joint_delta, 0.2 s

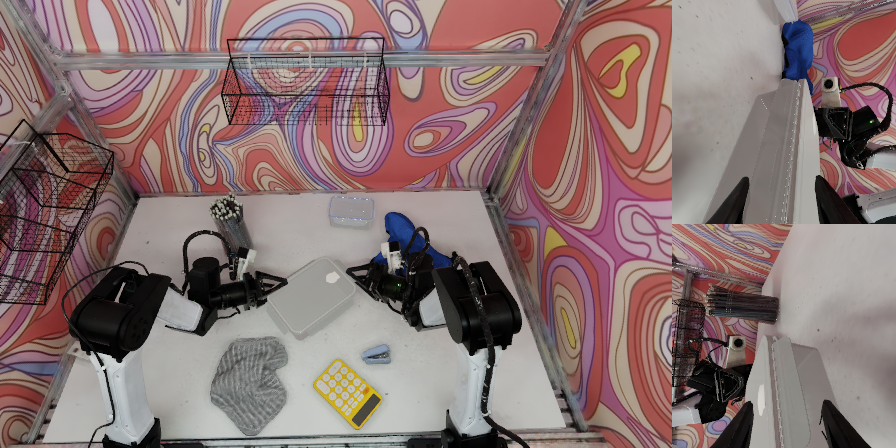R joints 9 116 39 55 -50 58, 393 -116 70, 47 85 -25, 10 -33 -94, 45. L joints -15 117 41 52 54 -54, 370 73 68, 33 -91 -24, -16 -30 94, 44. Camera -120 -67 905, 63 0 -77, -2 -100 -1

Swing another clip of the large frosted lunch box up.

R513510479566531542501 L513504518462534511501
